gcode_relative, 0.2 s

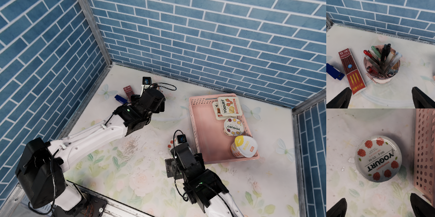R 274 -40 108, 37 21 -90, 49 -87 -1, 92. L 482 174 168, 78 21 -59, 27 -96 1, 91. Camera 153 -2 752, 45 15 -88, 32 -95 0

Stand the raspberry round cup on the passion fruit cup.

T1 G91 G1 X6.4 Y4.8 Z-8.8 A0.4 B-0.5 C0.1 S92.2
T2 G91 G1 X-0.7 Y1.1 Z1.5 A0.2 B-0.1 C0.2 S92.1
